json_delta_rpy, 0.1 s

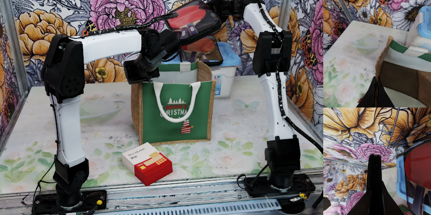R 599 -182 379, 70 69 -19, 11 -37 -92, 15. L 300 102 236, 70 25 -67, 32 -95 -2, 6. Camera -721 130 717, 86 -10 -50, -11 -99 0

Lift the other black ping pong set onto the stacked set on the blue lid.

{"right": {"position": {"x": 8.7, "y": -5.2, "z": -10.0}, "rotation": {"roll": 1.3, "pitch": 0.9, "yaw": -0.8}, "grip": 0.00}, "left": {"position": {"x": 0.9, "y": 6.2, "z": -0.2}, "rotation": {"roll": 0.1, "pitch": 0.0, "yaw": 0.8}, "grip": 0.00}}
